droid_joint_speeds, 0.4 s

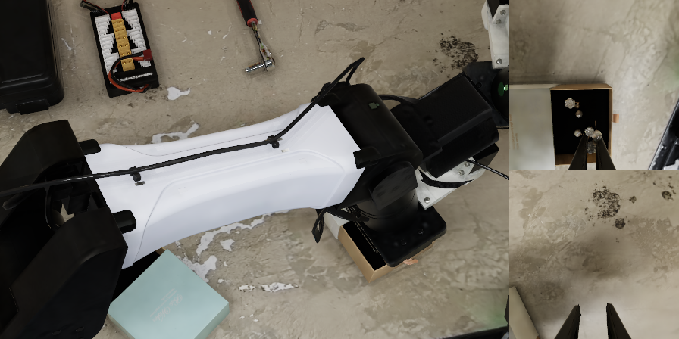R joints -8 66 38 -34 0 0, 267 -338 91, 45 -6 -89, -14 -99 0, 27. L joints -74 134 114 -51 0 -2, 153 -201 64, 9 -30 -95, -95 -31 1, 11. Camera -120 4 725, 49 -10 -87, -20 -98 0

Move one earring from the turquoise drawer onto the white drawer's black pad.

[0.00, 0.00, 0.00, 0.00, 0.00, 0.00, 0.71, -0.01, 0.04, 0.03, 0.01, 0.00, -0.01, 0.90]
